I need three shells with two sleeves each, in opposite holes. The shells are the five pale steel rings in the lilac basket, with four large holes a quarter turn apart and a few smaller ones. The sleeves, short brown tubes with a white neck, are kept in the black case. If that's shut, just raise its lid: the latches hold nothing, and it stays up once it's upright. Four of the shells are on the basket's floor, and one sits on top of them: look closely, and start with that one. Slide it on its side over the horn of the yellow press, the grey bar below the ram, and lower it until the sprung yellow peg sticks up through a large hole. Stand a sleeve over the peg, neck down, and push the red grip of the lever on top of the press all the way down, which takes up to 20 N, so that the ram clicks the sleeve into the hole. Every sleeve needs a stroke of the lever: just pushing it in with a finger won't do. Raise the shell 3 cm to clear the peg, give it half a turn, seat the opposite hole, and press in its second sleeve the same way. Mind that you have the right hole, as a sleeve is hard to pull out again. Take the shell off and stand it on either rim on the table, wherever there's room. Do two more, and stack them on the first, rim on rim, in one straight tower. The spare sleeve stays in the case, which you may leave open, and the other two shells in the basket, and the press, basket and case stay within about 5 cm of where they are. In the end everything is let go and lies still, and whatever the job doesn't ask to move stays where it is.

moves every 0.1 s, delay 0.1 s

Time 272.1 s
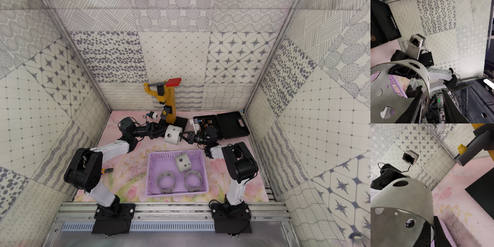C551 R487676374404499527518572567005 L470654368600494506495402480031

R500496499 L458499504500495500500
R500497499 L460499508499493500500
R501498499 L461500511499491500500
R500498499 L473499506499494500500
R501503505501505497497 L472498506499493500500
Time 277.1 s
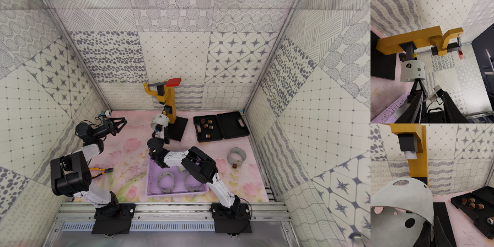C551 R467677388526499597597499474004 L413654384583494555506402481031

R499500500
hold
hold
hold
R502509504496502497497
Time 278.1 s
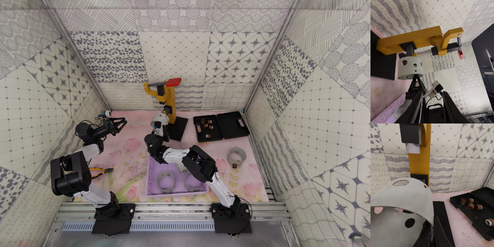C551 R467677394528503596596493473004 L413654384583494555506402481031

R512503533499501501497
R512507527499502500497
R506507515501501502497
R501506507503500504497
R499510502502499503497
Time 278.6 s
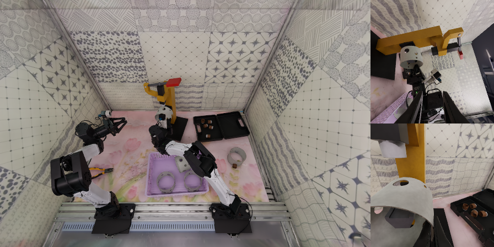C551 R471677405531504595595494469004 L413654384583494555506402481031

R499512501502499503497
R499513500502499503497
R500514500501499502497
R501514499
R501514499
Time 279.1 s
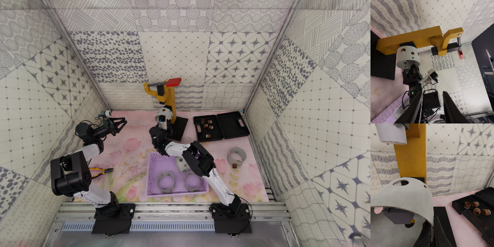C551 R471681406530504595595494470004 L413654384583494556506402481031

R502515499
R502516499
R502516499500500501497
R502512499
R502509499
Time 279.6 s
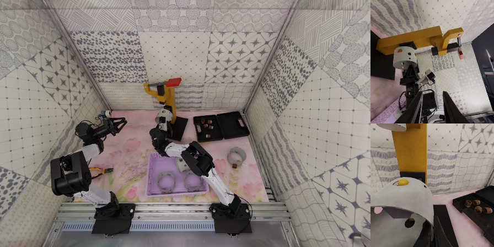C551 R471684406530504595595494470004 L413654384583494556506402481031

R502508499
R502508499
R502508499
R502508499
R502508499
R502506499
R501504500
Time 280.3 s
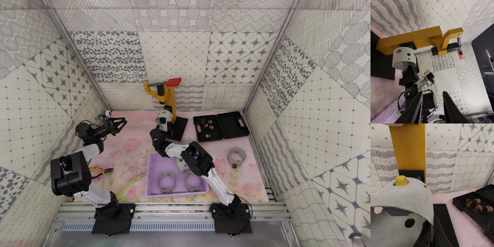C551 R471686406530504595595495470004 L413654384583494556506402481031

hold
hold
hold
R500501500500500499523
R500501500500500499523
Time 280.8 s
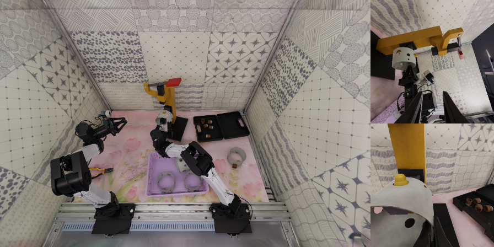C551 R471686405530504595595496470007 L413654384583494556506402481031

R500501500499500499517
R500504500498500497500
R501504500498500497500
R501504500498500497500
R502503492498502498500
R503502484499505499500
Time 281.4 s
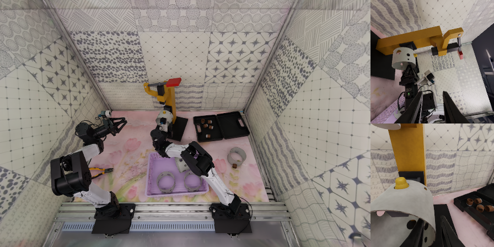C551 R471685405530503595595498470026 L413654384583494556506402481031

R505510473496505500510
R506515465493506502509
R504515460492505504505
R515504459491509507500
R529502460489512509500
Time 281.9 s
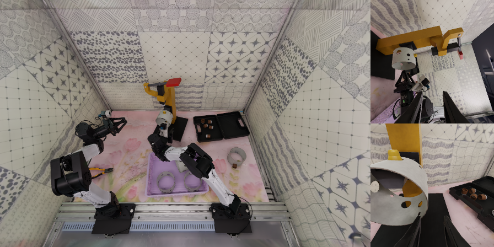C551 R472694397533511594594495467035 L413654384583494556506402481031

R532495467491512509500
R533481470493514514500
R532472471495515519500
R530469473494516523500
R531471473493516524500
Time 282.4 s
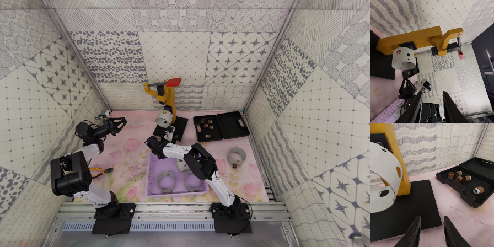C551 R481696388543529586589503454035 L413654384583494556506402481031

R531476475492516524500
R531482475491516523500
R533485480489516523500
R533485484489516523500
R533485487489516523500
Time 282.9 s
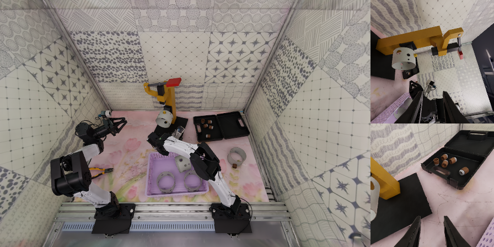C551 R490694381546554570573521436035 L413654384583494556506402481031

R532486489489515523500
R532489491488515523500
R533494492487514522500
R534498494486513521500
R534500496485512520500
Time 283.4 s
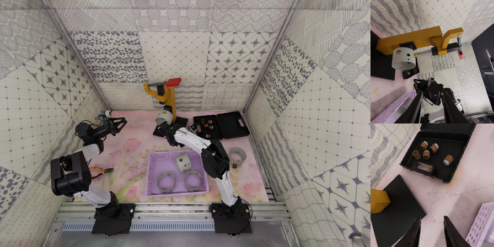C551 R501694381540574554553529421035 L413654384583494556506402481031

R534500499485512520500
R533500501485511520500
R533500503485511520500
R532499506486511521500
R530498509486511521500
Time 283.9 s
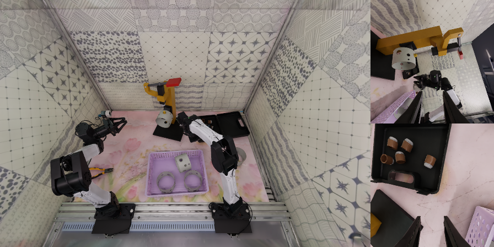C551 R516699385527591532528524407035 L413654384583494556506402481031

R529500511486510520500
R528507509484510519500
R527514506481510518500
R523516505485507514500
R517513504489505510500
